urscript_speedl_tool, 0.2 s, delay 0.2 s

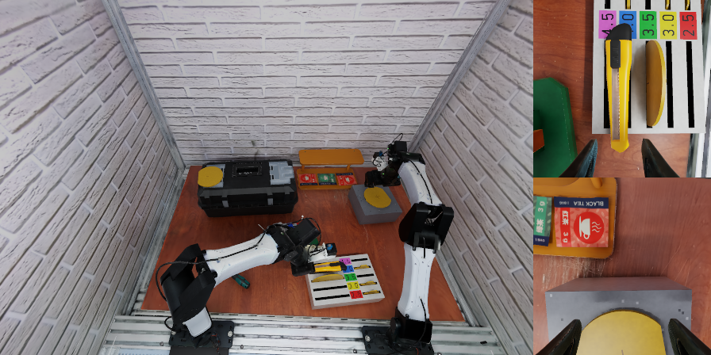R 467 780 632, -3 94 35, 100 1 8, 78. L 131 779 281, 47 88 4, 9 0 -100, 39. Camera 894, -1 76 65, 100 2 0

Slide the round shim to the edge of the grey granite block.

speedl(in_tool([-0.030, -0.006, 0.045, 0.00, -0.04, 0.00]), a=5) # right
rq_move(31) # right
speedl(in_tool([0.008, -0.003, 0.083, 0.00, 0.00, 0.00]), a=5) # left
rq_move(140) # left
